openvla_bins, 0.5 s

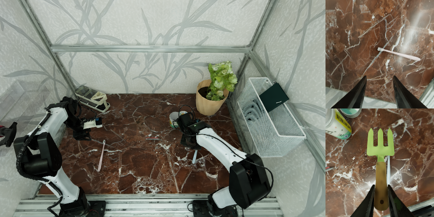R 152 186 849, 14 38 91, 94 25 -25, 26. L -402 143 878, 19 57 80, 31 73 -60, 56. Camera 887, 0 -64 -77

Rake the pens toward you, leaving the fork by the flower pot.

170 113 155 142 152 144 0 128 128 128 128 128 128 154
